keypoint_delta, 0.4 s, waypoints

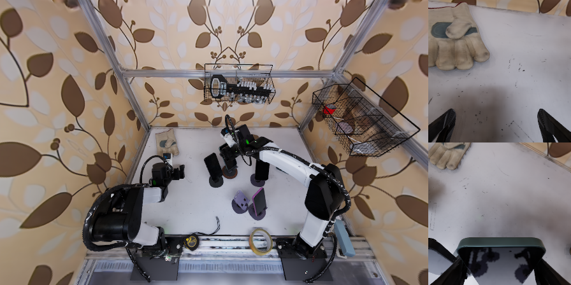R 64 634 466, -43 76 48, 77 4 63, 71. L -224 740 431, 11 54 83, 99 -12 -5, 93. Camera 802, 0 77 64, 100 0 0

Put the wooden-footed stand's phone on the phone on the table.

R559357463596532537527499488 L500500500
